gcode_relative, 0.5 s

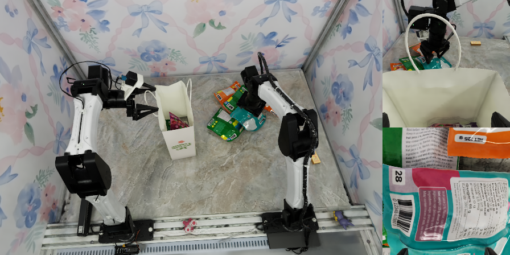R 466 -220 74, 17 -4 -98, -62 -78 -7, 62. L 372 165 327, 12 -96 -26, -99 -12 1, 83. Camera -103 46 970, 49 0 -87, -5 -100 -2

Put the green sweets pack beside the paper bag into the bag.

T1 G91 G1 X-20.4 Y-8.6 Z-29.0 A-4.9 B3.2 C5.2 S62.2
T2 G91 G1 X0.0 Y0.0 Z0.0 A0.0 B0.0 C0.0 S81.2
